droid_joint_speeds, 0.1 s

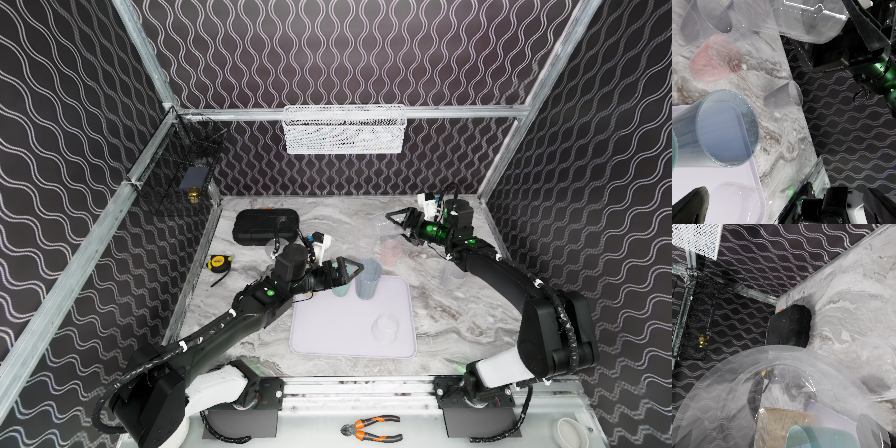R joints 11 86 58 5 -41 51, 404 -115 242, 55 78 -30, 16 -45 -88, 83. L joints -37 66 40 4 28 -53, 251 23 227, 39 -86 -34, -28 -46 84, 93. Camera -123 58 881, 63 0 -77, -1 -100 -1

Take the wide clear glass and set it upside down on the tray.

[0.37, -0.03, -0.26, 0.61, 0.29, 0.74, 0.16, 0.36, 0.05, -0.13, 0.58, 0.27, -0.60, 0.00]
